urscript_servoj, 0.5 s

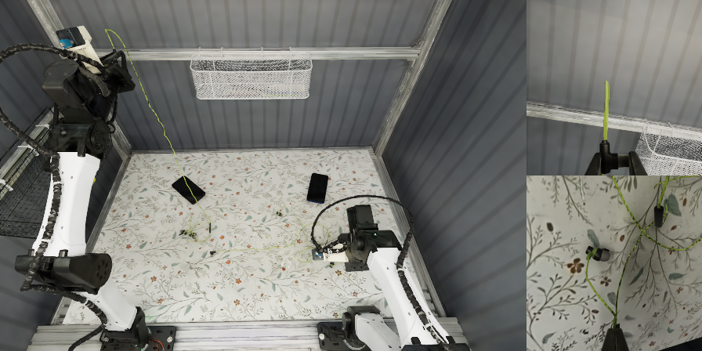R joints 0 57 42 -58 2 -92, 199 -307 103, 29 -3 -96, 96 4 29, 1. L joints -3 101 127 -17 -1 -12, 499 284 581, 99 -3 17, -6 -98 21, 19. Camera -121 -57 882, 64 0 -77, -2 -100 -1
servoj([-0.0024, 0.9926, 0.7331, -1.0119, 0.0370, -1.6054]) # right
rq_move(254) # right
servoj([-0.0451, 1.7554, 2.2202, -0.2942, -0.0161, -0.2163]) # left
rq_move(203) # left

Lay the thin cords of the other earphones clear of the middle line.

servoj([-0.1978, 0.9879, 0.5333, -0.8103, 0.0150, -1.6306]) # right
rq_move(255) # right
servoj([-0.0212, 1.7965, 2.2924, -0.2283, 0.0040, -0.2024]) # left
rq_move(217) # left
